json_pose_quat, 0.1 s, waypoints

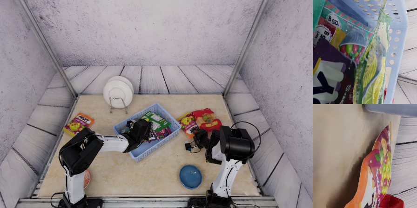R 389 -284 29, 82 42 -39, 34 19 92, 46. L 411 -15 91, 80 -36 -48, 43 -21 88, 17. Camera -134 -54 893, 66 0 -75, -1 -100 -1
{"right": {"position": [0.389, -0.284, 0.029], "rotation": [0.290, 0.428, 0.715, 0.470], "gripper": 0.046}, "left": {"position": [0.411, -0.015, 0.091], "rotation": [0.425, 0.726, 0.462, 0.280], "gripper": 0.017}}

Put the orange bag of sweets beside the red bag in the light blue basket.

{"right": {"position": [0.402, -0.277, 0.023], "rotation": [0.280, 0.442, 0.719, 0.458]}, "left": {"position": [0.411, -0.017, 0.074], "rotation": [0.425, 0.727, 0.462, 0.278], "gripper": 0.000}}
